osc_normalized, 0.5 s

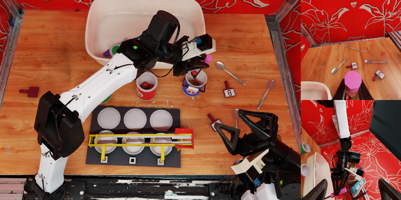R 157 -186 320, 47 85 26, 10 -34 93, 81. L 361 -159 245, 4 -92 -40, -99 2 -13, 17. Camera -12 18 860, 38 -3 -93, 1 -100 3

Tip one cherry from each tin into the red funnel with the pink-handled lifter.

[0.000, 0.000, 0.000, 0.000, 0.000, 0.000, -0.88, 0.002, 0.001, -0.001, -0.002, 0.008, 0.006, 1.00]
